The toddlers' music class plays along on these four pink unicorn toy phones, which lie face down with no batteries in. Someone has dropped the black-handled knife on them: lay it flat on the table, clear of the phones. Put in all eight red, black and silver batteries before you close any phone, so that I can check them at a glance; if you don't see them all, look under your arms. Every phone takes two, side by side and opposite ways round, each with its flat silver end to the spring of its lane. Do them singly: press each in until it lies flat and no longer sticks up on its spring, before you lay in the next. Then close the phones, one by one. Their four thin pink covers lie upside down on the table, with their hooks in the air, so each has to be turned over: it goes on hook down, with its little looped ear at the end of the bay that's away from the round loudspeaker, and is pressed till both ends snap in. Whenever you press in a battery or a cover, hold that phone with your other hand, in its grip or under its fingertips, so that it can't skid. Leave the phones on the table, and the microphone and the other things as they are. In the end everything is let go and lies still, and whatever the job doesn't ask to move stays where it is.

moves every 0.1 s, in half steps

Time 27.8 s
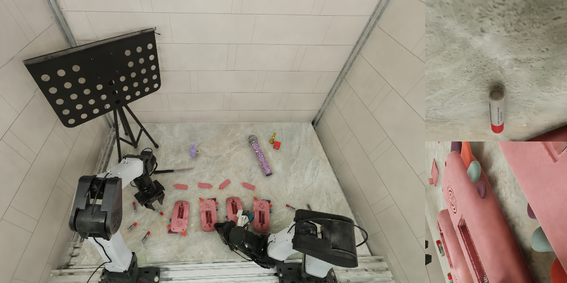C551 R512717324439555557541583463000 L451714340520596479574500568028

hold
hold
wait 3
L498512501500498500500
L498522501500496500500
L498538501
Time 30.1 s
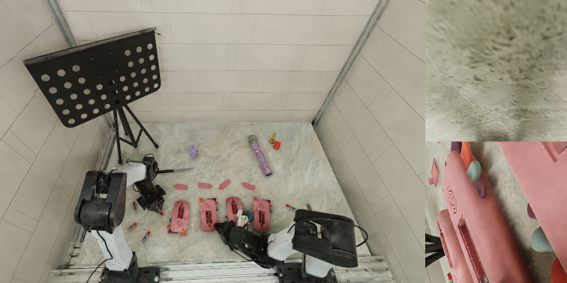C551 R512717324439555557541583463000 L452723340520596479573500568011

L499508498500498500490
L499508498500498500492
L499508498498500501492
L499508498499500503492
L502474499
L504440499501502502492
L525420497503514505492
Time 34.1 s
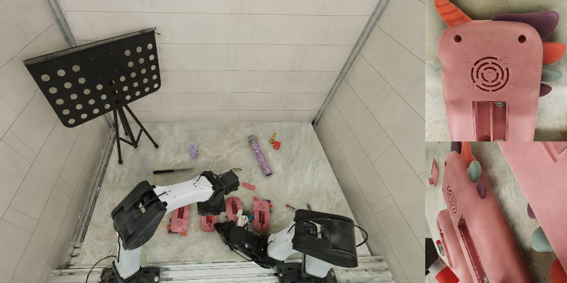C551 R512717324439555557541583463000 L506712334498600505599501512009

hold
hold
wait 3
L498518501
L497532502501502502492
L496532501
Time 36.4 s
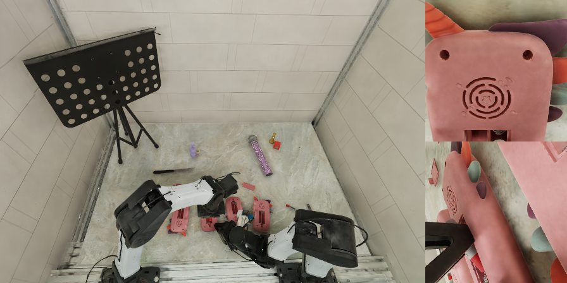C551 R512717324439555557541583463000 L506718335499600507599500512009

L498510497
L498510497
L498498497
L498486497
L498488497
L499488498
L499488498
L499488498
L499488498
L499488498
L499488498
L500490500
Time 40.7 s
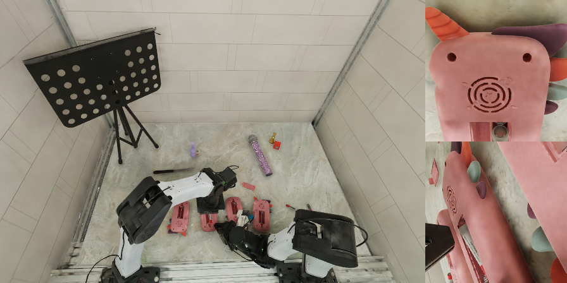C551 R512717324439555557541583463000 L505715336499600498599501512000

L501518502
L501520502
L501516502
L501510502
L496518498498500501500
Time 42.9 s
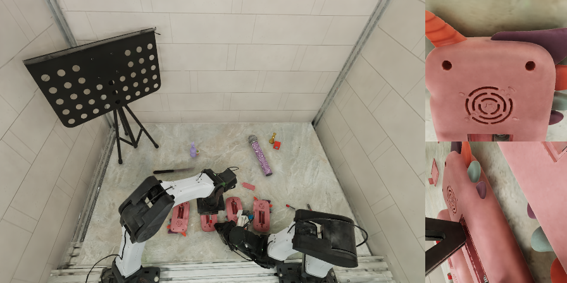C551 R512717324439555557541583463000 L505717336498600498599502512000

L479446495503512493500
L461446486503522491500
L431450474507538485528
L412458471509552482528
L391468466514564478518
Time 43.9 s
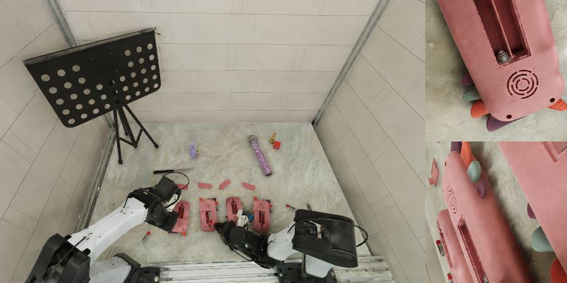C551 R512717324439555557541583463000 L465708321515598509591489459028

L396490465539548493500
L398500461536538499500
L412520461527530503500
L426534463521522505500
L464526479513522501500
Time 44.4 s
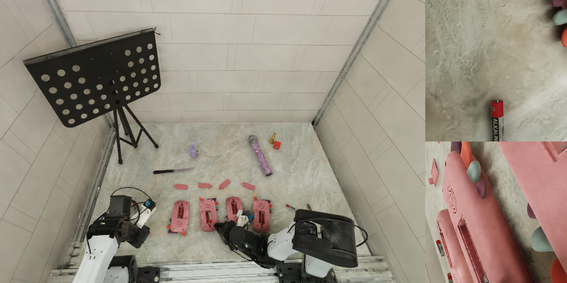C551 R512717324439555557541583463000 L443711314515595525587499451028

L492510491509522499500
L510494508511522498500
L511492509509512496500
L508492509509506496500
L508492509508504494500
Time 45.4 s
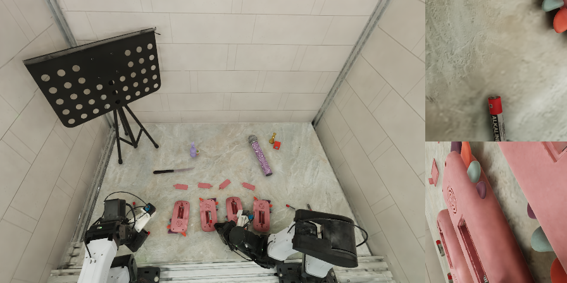C551 R512717324439555557541583463000 L444712313519594527581500442028

L498498504
hold
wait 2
L495500496501486502500
L490500492501472502500
L492502491498474501500
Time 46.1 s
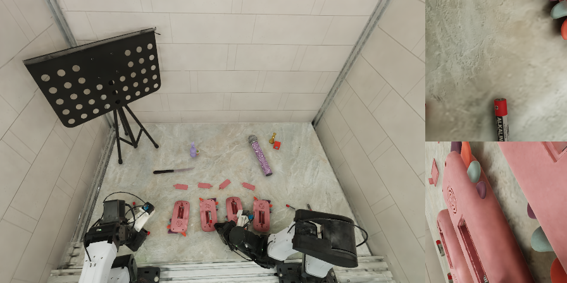C551 R512717324439555557541583463000 L443711314518593532585502447028

L492506488494480502500
L495510486491488501500
L495510486491494501500
L496510488491496501500
L498510487492496503500
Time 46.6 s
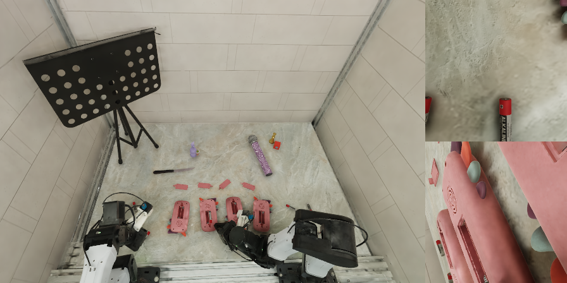C551 R512717324439555557541583463000 L442711314516593533588502452028

L499510488492498503500
L499506491
L498502497
hold
hold
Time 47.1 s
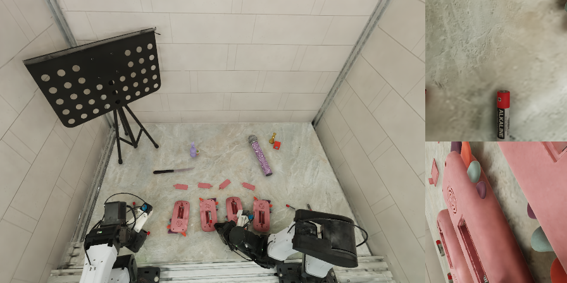C551 R512717324439555557541583463000 L442712312515594530588501453028

hold
hold
L501518502
L501536502
L502550503
L501548509
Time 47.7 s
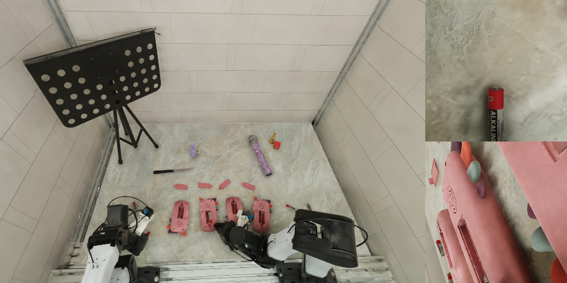C551 R512717324439555557541583463000 L442717310515595527588499453028

L500534517509500499500
L498522521512500499500
L498512521512500499500
L499508520510502500500
L501506516507502500500
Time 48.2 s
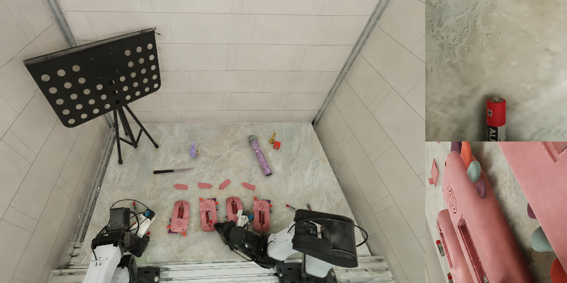C551 R512717324439555557541583463000 L443723310515595527588499453028

L500510514507502500500
L499510516507502500500
L499510516510502500500
L500510514510502500500
L500510514510502500500
L500510514510502500500
L499510516510502500500
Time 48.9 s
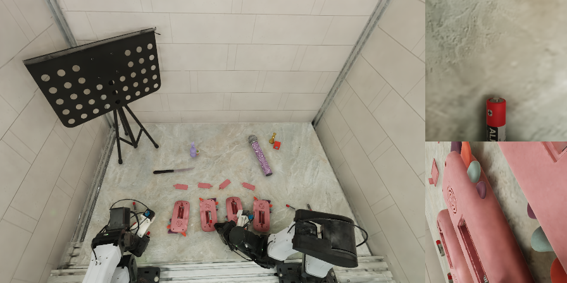C551 R512717324439555557541583463000 L443723310515595526588499453028

L499510516510502500473
L500510514510502500473
L506510508505502497490
L506510501501502497492
L502510496499502498492
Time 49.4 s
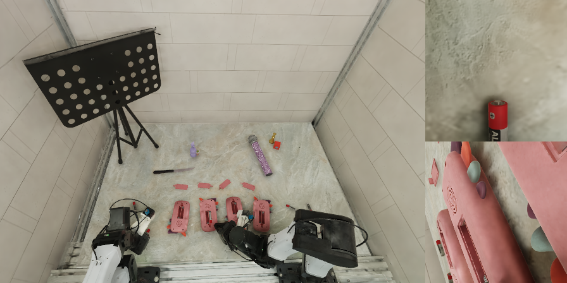C551 R512717324439555557541583463000 L442723313514594531588502453009

L503510493499502498492
L504476492
L506442491496502498492
L526422499489506495492
L545410515488508494492
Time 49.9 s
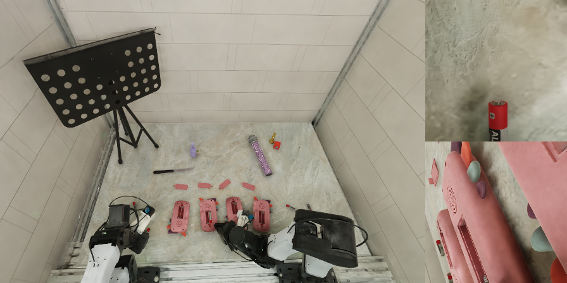C551 R512717324439555557541583463000 L445716313517594529587500450009

L574430519478504493492
L587452520469494494492
L604468531467478501492
L612472546469462504492
L623472558478444510492
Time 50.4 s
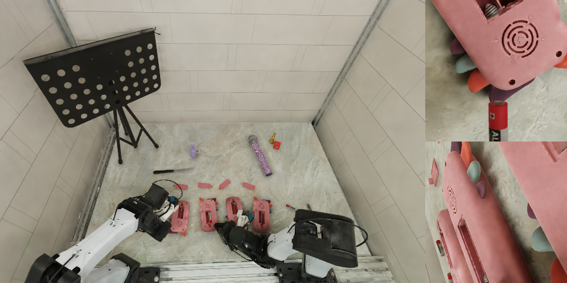C551 R512717324439555557541583463000 L465711316517599502584487448009

L626472566485430513492
L629470567493418515492
L628474562494412516492
L615480554496416519492
L599486546496422519492
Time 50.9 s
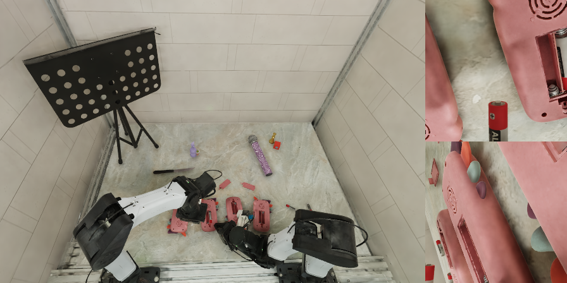C551 R512717324439555557541583463000 L494709327507600498599492485009

L573492535500436517492
L551498525500448517492
L525506515500466514492
L510510510502478511492
L497504507503488508492
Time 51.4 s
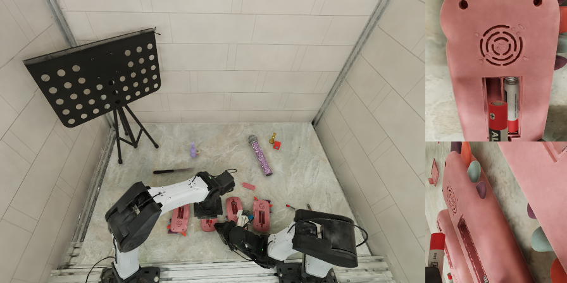C551 R512717324439555557541583463000 L504711330502600497600498509009

L496496508503492505492
L497496507503496505492
L497496507503498505492
L496496505503498505492
L496496505503498505492
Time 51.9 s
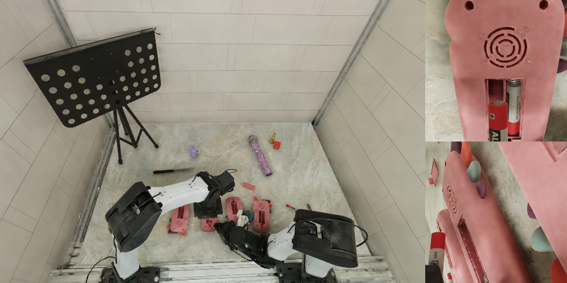C551 R512717324439555557541583463000 L503712330501600497599499511009

L497496507
L499496506
L499494503
L501494502
hold
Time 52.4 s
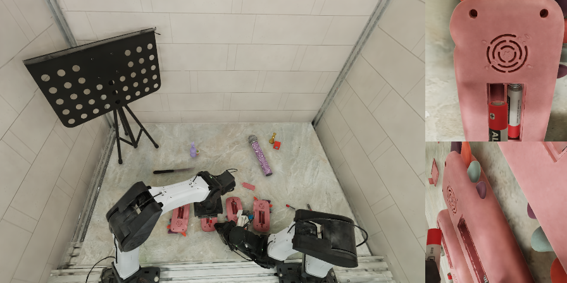C551 R512717324439555557541583463000 L503711331500600499599500512009

hold
hold
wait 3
L502514492496500498492
L500530483492500496492
L500530483492500496492
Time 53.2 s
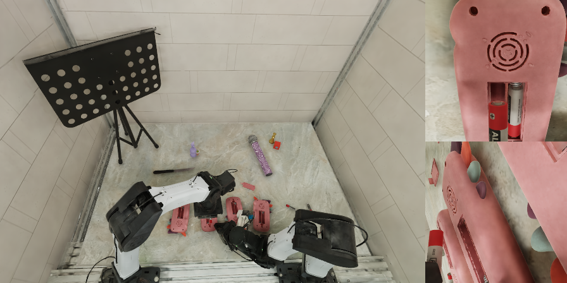C551 R512717324439555557541583463000 L503712330500600498599500512009

L499526484492500496492
L503516491
L503510493
L500520493
L500530493
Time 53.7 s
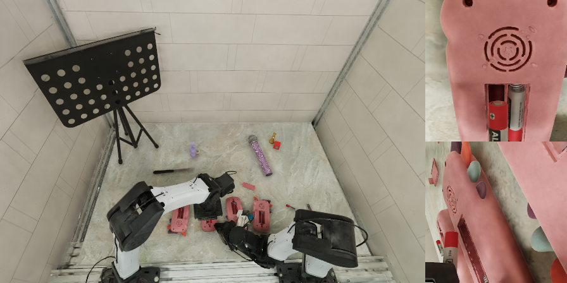C551 R512717324439555557541583463000 L503714329501600496599499512009

L498526494
L501518497
L498512497
L497508495
L497508495
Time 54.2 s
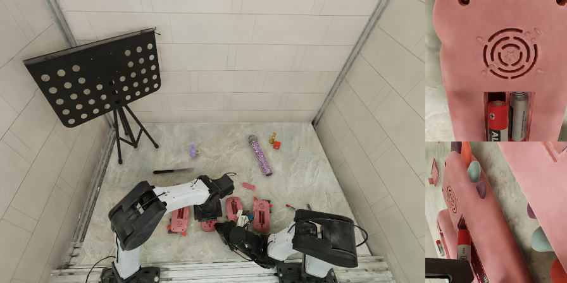C551 R512717324439555557541583463000 L503717329502600496599499512009

L498506497
hold
hold
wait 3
L497500517509500503492
L496500532519500506492
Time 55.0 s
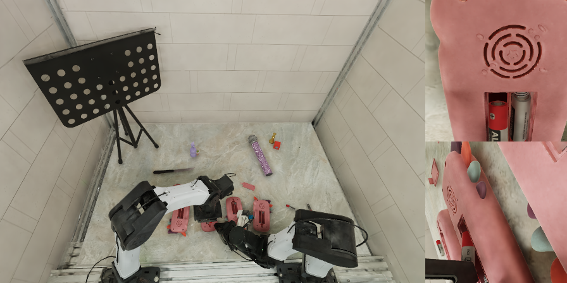C551 R512717324439555557541583463000 L503717329502600496599499512009

L494500531519500506492
L494500523513500505492
L496498515509500503492
L496498515509500503492
L496498515509500503514
L496498515509500503509
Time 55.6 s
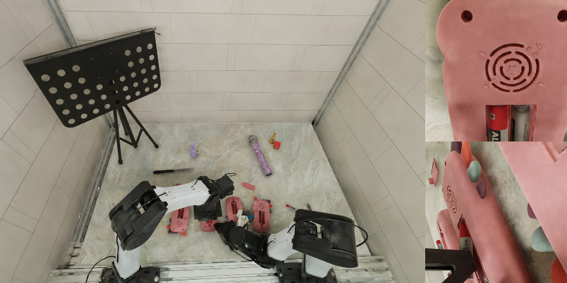C551 R512717324439555557541583463000 L503717331500600500599500512015

L496498515508500504507
L499498506
hold
hold
hold
L504478492493500497500
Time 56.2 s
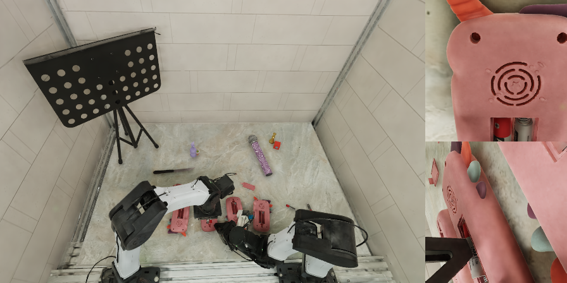C551 R512717324439555557541583463000 L502717333498600504599501512018

L505458487488500496500
L508458480488500496500
L507466475491500497500
L501478477492500498482
L500480483494500499482
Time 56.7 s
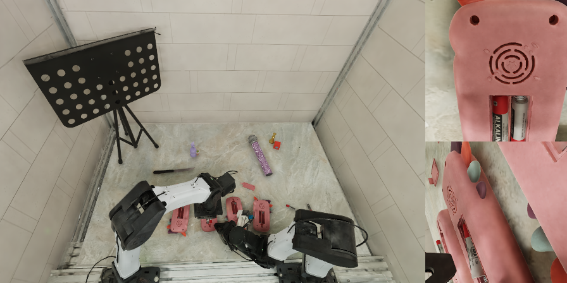C551 R512717324439555557541583463000 L503714331498600499599502511002

L504480488
L508480490
L509482492498500494500
L510482493500500493500
L508496494501498494500
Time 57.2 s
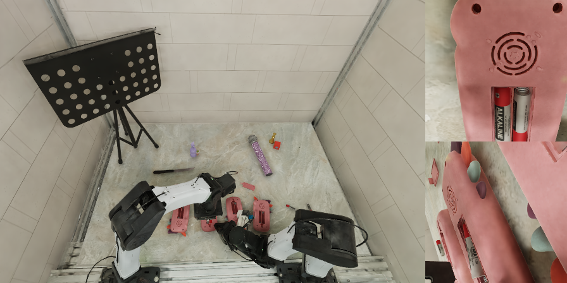C551 R512717324439555557541583463000 L503713330498600498599502511000

L506512498
L503516498
L499518498
L499516498
L498514497
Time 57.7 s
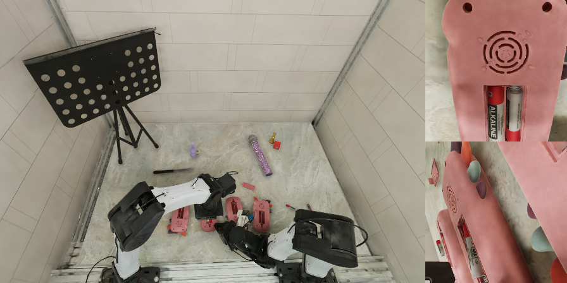C551 R512717324439555557541583463000 L504713330499600499599501511000

L496518498
L495524496
L496528498
L498530497
L499526498
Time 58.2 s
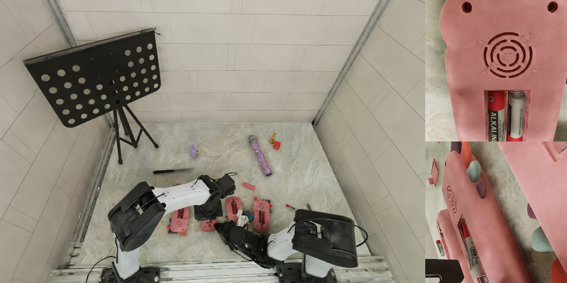C551 R512717324439555557541583463000 L503715330500600500599500511000

L496522498
L493530493495500503500
L488538489493500507500
L484546487491500508500
L482548488491500511500
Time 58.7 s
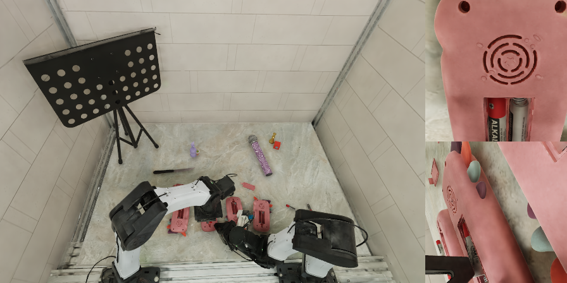C551 R512717324439555557541583463000 L503717330500600499599500512000

L480552485491500511500
L475560481487500514500
L475560481487500514500
L476558483489500512500
L476554483489500512500
L477546484491500511500
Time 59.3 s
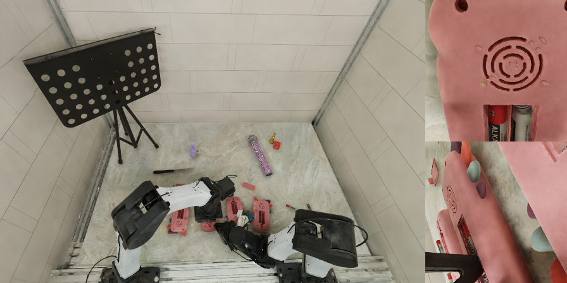C551 R512717324439555557541583463000 L503719329499600498599501512000

L477546484491500511500
L477546484491500511500
L477546484491500511500
L477546484491500511500
L488502494495500506500
L498460501500500500500
L499450503
R500498500 L501444504
R498494501502500503500 L484452499501490497500
R496490501 L467466494497482499500
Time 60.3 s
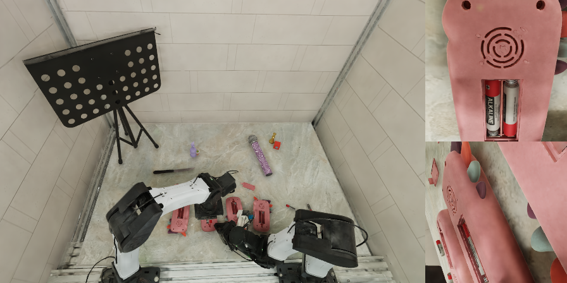C551 R512717324439555557541583463000 L504712330501600499599499512000

R488472504504500512500 L442476489496466498528
R480456506505500518500 L422484489493454497528
R485434503504500512500 L400492486491438494518
R489414502502500506500 L396494487492428491500
R472400505502500506500 L394496483492418488500
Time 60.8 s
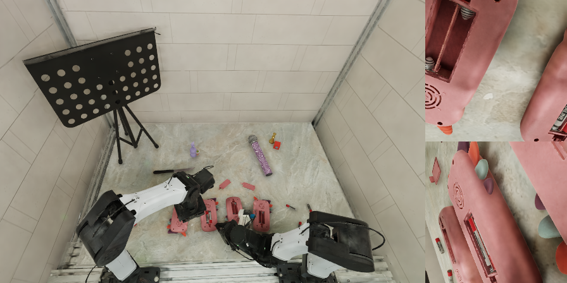C551 R512712324439557556543582463000 L486708327505600496589497545028

R450404508502500503500 L399496487494414487500
R424434506499500498500 L402498488493408486500
R407450506498500497500 L403500489493404486500
R385462509 L402502488493398486500
R373470513499504503500 L402500485493396486500
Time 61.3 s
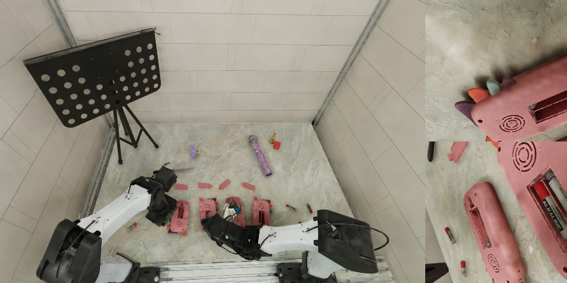C551 R499705324442562552549578461000 L466706325514599499551493586028

R383480513503506508500 L402500485491390484500
R397480516505508511500 L403500482490386482500
R428496516506510513500 L402502478489384481500
R448508516506510515500 L403504475489382481500
R464494518508510519500 L411510476491390480500
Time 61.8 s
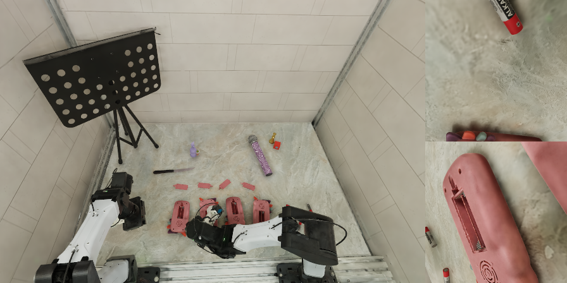C551 R485714324447569549555572458000 L441705324519597514467493594028

R465468517510508522500 L416518477494398480500
R464446518511508526500 L429534481495422482500
R464442518511508526500 L438546487497442485500
R465444517511506526500 L464536498499468491500
R465444517511506526500 L485522503501486494500
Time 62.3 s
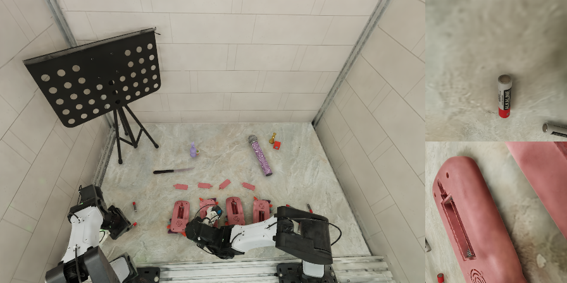C551 R484716324447569550555573458000 L428710319519596520428500569028

R466448514511506524500 L498508508
R471456510508504519500 L502506503
R477464506506502515500 L503508501
R486478505502500511500 L503508498
R494488502 L504508495
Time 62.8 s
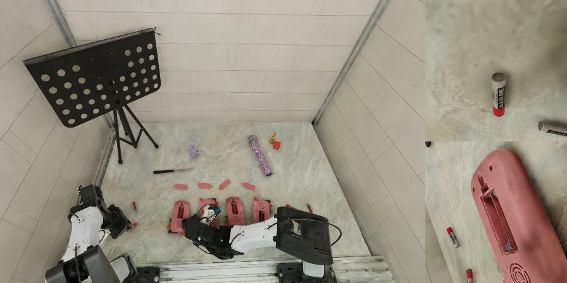C551 R480710326442561555546579460000 L427711321519596522428499569028

R500494500 L502506496
hold
hold
hold
hold
